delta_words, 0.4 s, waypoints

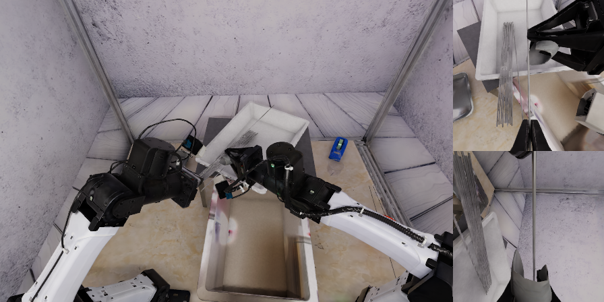R -8 501 445, -70 17 69, -13 -98 11, 21. L -91 506 367, 50 65 58, 77 -2 -64, 2. Camera 883, -3 74 68, 100 4 0

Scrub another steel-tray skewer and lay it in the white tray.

R right 4 near 1 cw 1 tipleft 1 close 3 L left 12 down 1 away 4 ccw 3 tipleft 1 close 2
